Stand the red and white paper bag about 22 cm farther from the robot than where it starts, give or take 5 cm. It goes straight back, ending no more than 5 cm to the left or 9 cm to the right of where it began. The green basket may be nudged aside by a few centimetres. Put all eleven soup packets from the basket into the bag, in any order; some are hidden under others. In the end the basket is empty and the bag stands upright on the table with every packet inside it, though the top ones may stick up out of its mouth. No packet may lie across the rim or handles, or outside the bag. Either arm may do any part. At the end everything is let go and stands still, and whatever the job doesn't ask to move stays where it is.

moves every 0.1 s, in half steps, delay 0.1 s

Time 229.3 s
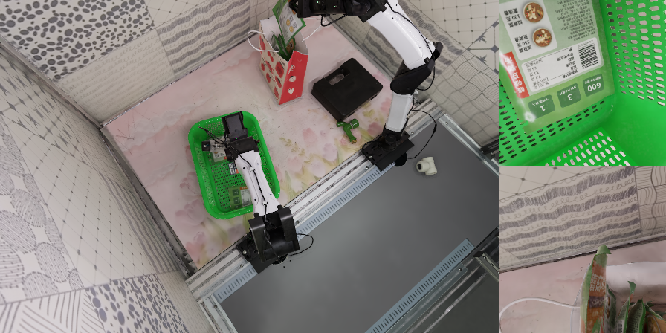C572 R530665437441559555580534550004 L489726349490590543489456589059

L482514488495478495500
L482510490496484501500
L480508490495488503500
L480508490495490505500
L479506492495492505500
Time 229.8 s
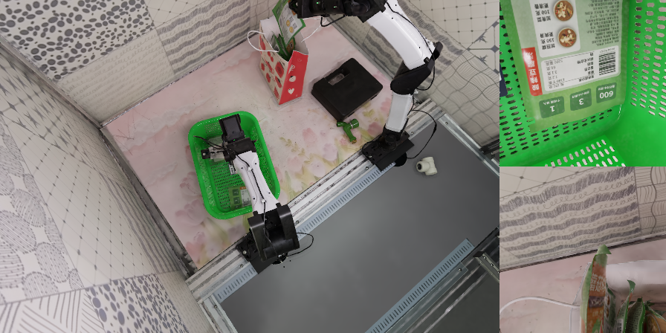C572 R530665437441559555580533550004 L489728348491591542477458588059

L485506493495494505500
L489506496495498503500
L495502497
hold
hold
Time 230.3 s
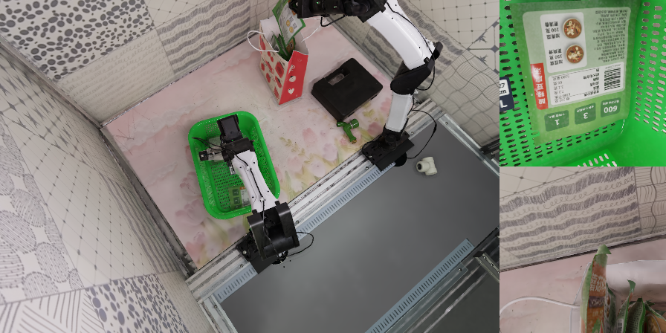C572 R530665437441559555580534550004 L487729347488591539475459588059

hold
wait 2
L502496502
L499496504
L499496504
L499496504
